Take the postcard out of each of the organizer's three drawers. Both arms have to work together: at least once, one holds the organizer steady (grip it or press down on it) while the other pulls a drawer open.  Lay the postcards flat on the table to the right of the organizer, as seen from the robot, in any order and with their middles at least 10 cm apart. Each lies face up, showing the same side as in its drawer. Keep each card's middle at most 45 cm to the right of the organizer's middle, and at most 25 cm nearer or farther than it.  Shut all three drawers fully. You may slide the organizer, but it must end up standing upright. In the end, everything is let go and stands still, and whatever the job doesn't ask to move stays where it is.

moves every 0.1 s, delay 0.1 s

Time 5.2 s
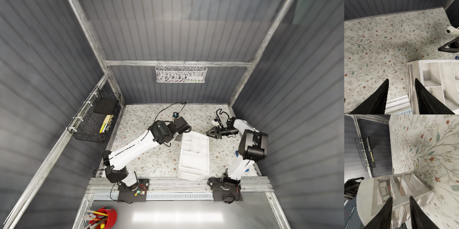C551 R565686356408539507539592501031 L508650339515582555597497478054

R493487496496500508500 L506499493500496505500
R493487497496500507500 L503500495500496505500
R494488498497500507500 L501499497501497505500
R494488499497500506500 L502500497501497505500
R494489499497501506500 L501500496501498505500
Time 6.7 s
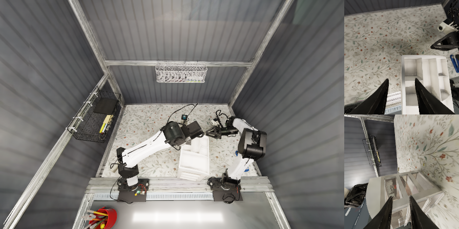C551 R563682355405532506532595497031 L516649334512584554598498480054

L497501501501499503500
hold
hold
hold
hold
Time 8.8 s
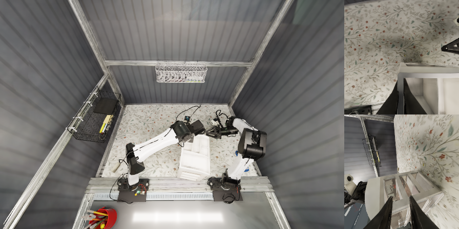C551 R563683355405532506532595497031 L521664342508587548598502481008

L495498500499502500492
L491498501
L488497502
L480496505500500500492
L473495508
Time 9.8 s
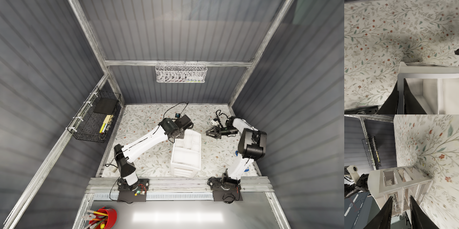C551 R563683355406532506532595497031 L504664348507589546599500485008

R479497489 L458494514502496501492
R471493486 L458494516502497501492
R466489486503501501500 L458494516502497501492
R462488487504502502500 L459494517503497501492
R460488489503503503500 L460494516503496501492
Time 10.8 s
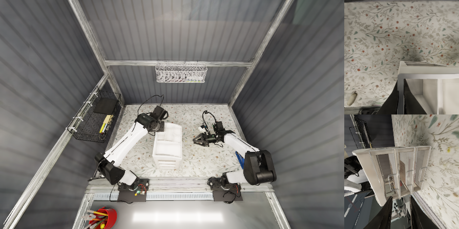C551 R536684339406535500535593494031 L475664357502589545600499496008

R477488505505505502500 L490495509504500501492
R479489503505505502500 L493496508504500501492
R478489499506504502500 L493496508504500501492
R483488500506503502500 L494496508504500501492
R486488503506503502500 L495496508503500501492
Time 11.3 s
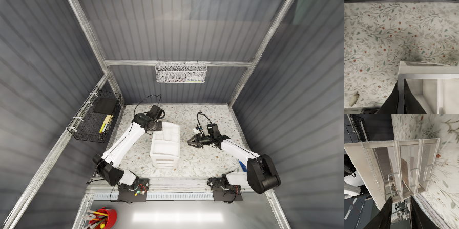C551 R527684337407536502535593492031 L472664358503589545600499496008

R488489503506503502500 L497496507503500501492
R488489500506502503500 L497496507503499501492
R490490500507502503500 L498496506503499501492
R491489501507502503500 L498496506503499501492
R491488501507502503500 L498496506503499501492
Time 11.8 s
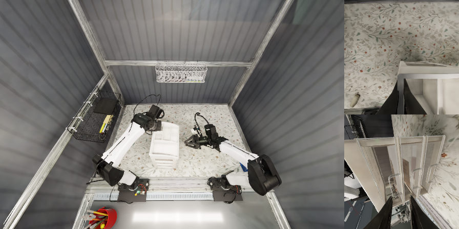C551 R523684336407536503536593491031 L472664358503589545600499495008

R490488500507501503500 L498496506503499501492
R492488500507501503500 L498496506503499501492
R495488501507501503500 L498496506503499501492
R497489502507502503500 L498496506503499501492
R498489502507501503500 L498496506503499501492
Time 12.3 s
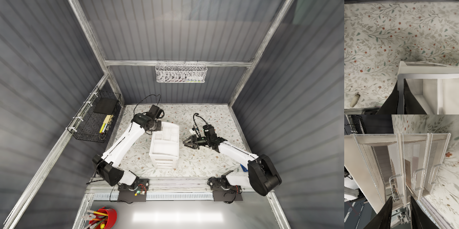C551 R521684336407536503536593492031 L472664358503589545600499495008

R498489502507501503500 L499496505503499501492
R498489502507501503500 L500496505503499501492
R498490501506500503500 L500496505
R498493501504500502500 L500496505
R499497501 L500496505
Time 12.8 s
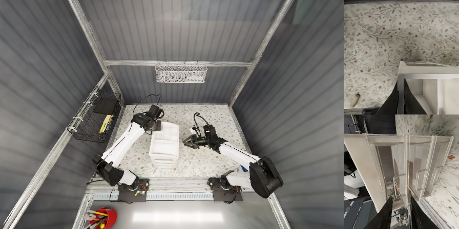C551 R521681336406534506534594497031 L472664359503589545600500495008

L500496505
L500496504
L500497503
L500498502
L501498502
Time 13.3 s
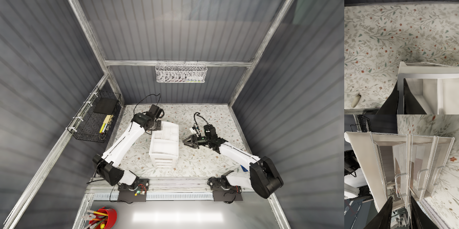C551 R521681336406533506533594497031 L471664359502589546600501495008

L501498502
L501498502
L500499501
L500499501
hold
hold
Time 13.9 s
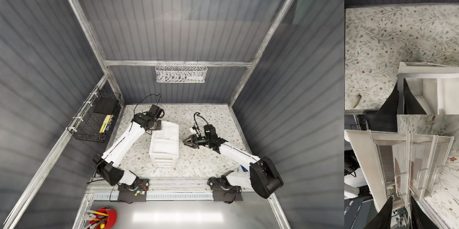C551 R521681336406533506533594497031 L471664360501588547600501496008

hold
R497500500
R494500500
R494500500
R493499502
R492498504
R492498504
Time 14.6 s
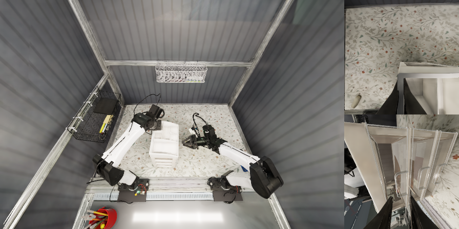C551 R519681335406534505534594497031 L471664360501588547600501496008

R491498505
R491498506
R491497507
R491496507
R490495507
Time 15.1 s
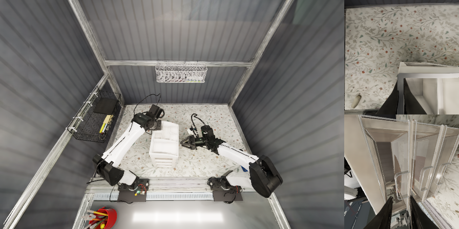C551 R516682334406535505535594496031 L471664360501588547600501496008

R490494508
R490493509
R489493509
R488492509502501502500
R487491510502501502500
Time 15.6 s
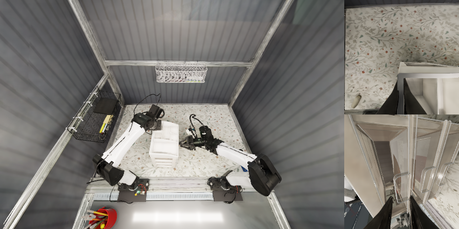C551 R514682333407535504535593495031 L471664360501588547600501496008

R487491510502501502500
R487490510503501502500
R487491510503501502500
R487492510503501502500
R500500500500500500500
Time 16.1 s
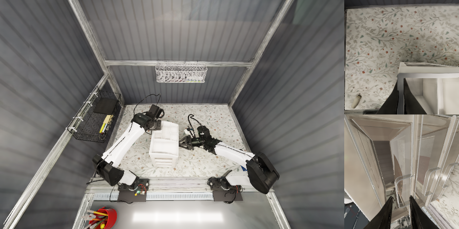C551 R511682334407536504535593494031 L471663360500588548600502497008

R500500500 L503501499
L504501498
L504501498
L504501498
L503501499
L503501499
L503501499
L503501499
L503501499
L502501499
L502501499
L502501499
L502501499
R500499500500500500469 L501500499
R500499500500500500469 L500500500500500500492
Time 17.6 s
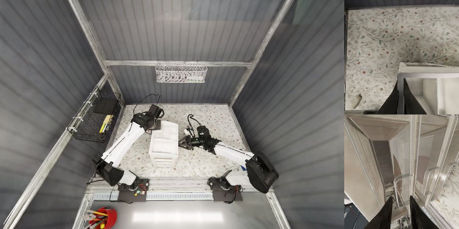C551 R511682334406535504535594495012 L471663360500587548600502496008

R507497500501501501488
R514499500500502501500
R528499498
R539499498 L498500499
R534499497 L498501498
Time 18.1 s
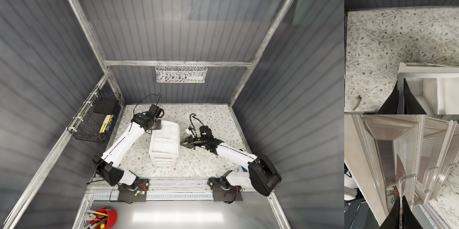C551 R517680334406533506533594499003 L471663361501587550600501495008

R535499496 L497501497
R538500495497499500497 L496502496
R534500494497499501497 L496502495
R534500494497499501497 L497502495
R534500494497499500497 L497502495
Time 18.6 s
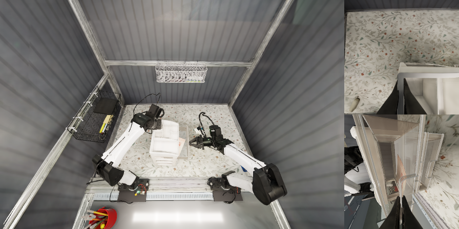C551 R531680334406533507533594499003 L472663361502587550600500496008

R534499495497499500497 L497502496
R531497495 L497501498
R522497495497498500497 L498501498
R516498495497498501497 L498501498
R509498495497498501497 L498501498
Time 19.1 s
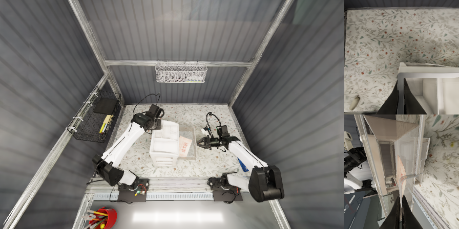C551 R542680334406533507533594499003 L471663361501587549600500497008

R505497495 L498500499
R502497497498499501517
R501496498498500501517 L499499502
R501496500499500501513 L499498502
R501496501
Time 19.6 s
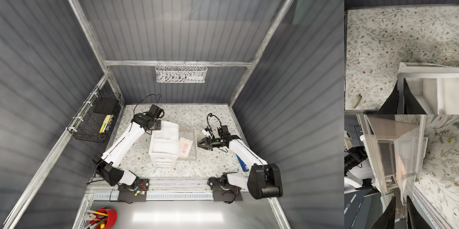C551 R543681332406533505533594497019 L471663360500588548600502496008

R501496502
R500497501
R504496503499500498500
R509496505499500496500
R512492505500501491500
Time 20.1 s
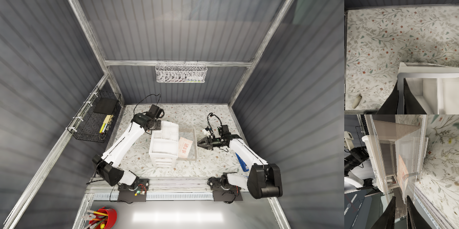C551 R544678334406533505533594497019 L471663360500588548600502496008

R513492502500501486500
R508487494500502479500
R504482490500503474500
R500481486500505470505
R496483484498507469505
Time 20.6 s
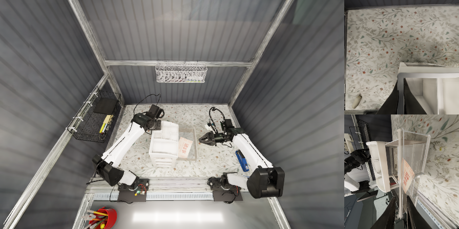C551 R545668334414550508550586503021 L471663360500588548600502496008

R495494486496510468505
R494502489496513467500
R492509491497514467500
R491510494500516467500
R490512498502517468506
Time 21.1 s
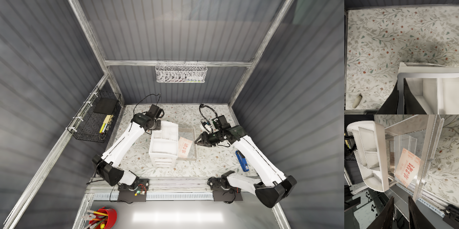C551 R537663326436576508576564503025 L471663360500588548600502496008

R490513502503518467506
R491516504505519469507
R493517505506518470500
R497522507507516475508
R499524509507514479506
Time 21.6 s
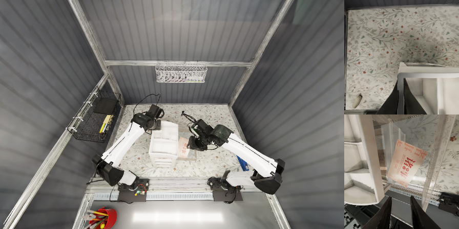C551 R527668321466593512594535498036 L471663360500588548600502496008

R503519511507512485500
R502517511507510490507
R502516510507508492507
R500517509507506493500
R500520508506505493500
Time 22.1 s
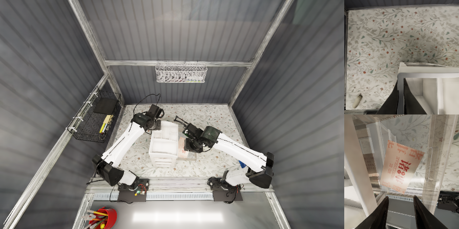C551 R527673322478596516597524492046 L471663360500588548600502496008

R500519508506504494500
R501514508506504495500
R500513508506504496500
R500513508505504495500
R500516507505503495500
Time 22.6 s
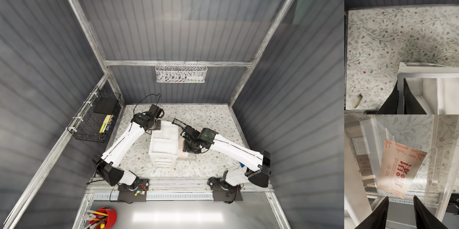C551 R526677322480596517597522492046 L471663360500588548600502496008

R500516507505503494500
R501513506505503495500
R502509507505504496500
R503508507505504496500
R504508506505504496500
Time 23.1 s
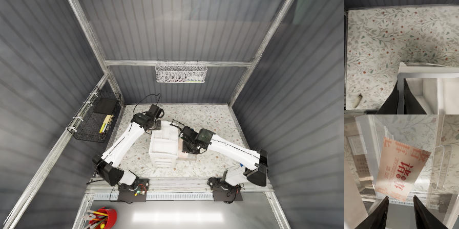C551 R525679322482597517598520492046 L471663360500588548600502496008

R504507506505503496500
R504507506505503496500
R503506505504503497500
R502504505503502498500
R502502504
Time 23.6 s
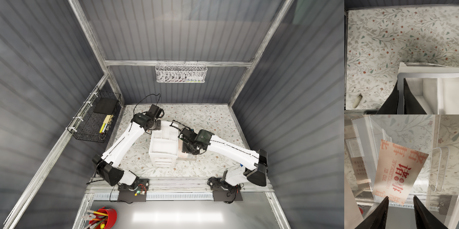C551 R525681323485597521598517490046 L471663360500588548600502496008

R501500502
hold
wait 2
R501502501499501499500
R502504503
R502504503
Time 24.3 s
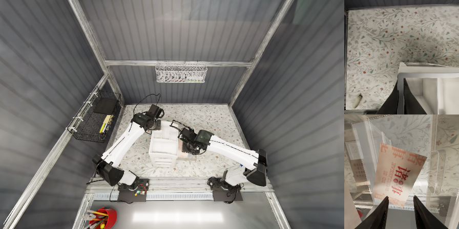C551 R526681324486597522598517490046 L471663360500588548600502496008

R503505504499502499500
R504505506499502498500
R504505506499502498500
R503505505
R502505503499501498500
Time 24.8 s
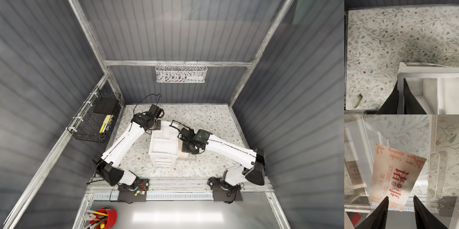C551 R526683325488597521598514489046 L471663360500588548600502496008

R502505502
R502506502498501498500
R502506502
R502507502498501498500
R502507502498501498500
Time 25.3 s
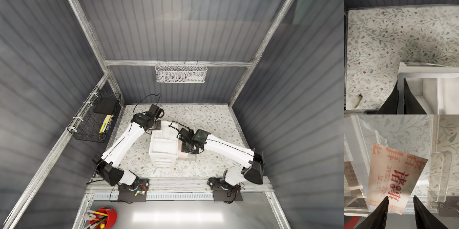C551 R526685325490598520599512488046 L471663360500588548600502496008

R502507502498501497500
R502506502498501498500
R502506501498501498500
R502506501498501498500
R502506501498500498500
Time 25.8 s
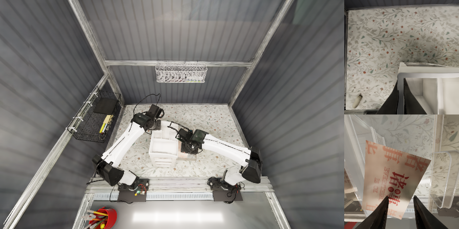C551 R526687325493598518599510488046 L471663360500588548600502496008

R502507501498500497500
R502508501498501497500
R500500500500500500500
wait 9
R499500501
R498500502
R497500504500501500495
R496500505500501500495
R495500507500501500494
R494500509
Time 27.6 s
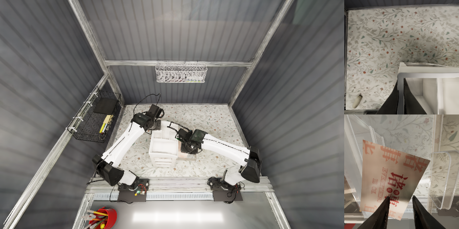C551 R526687325494598518599509488040 L471663360500588548600502496008

R494500511500502501495
R494500513501503501500
R494500514501503501500
R493500515501503501500
R493500517501504501495
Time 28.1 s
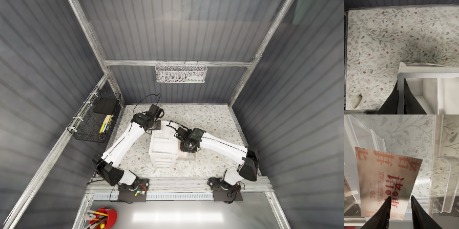C551 R525687328494598517599508486036 L471663360500587548600502496008

R494500518501504501495
R494500518501504501494
R494500518501504501500
R494501519501504501495
R495501520501504501500
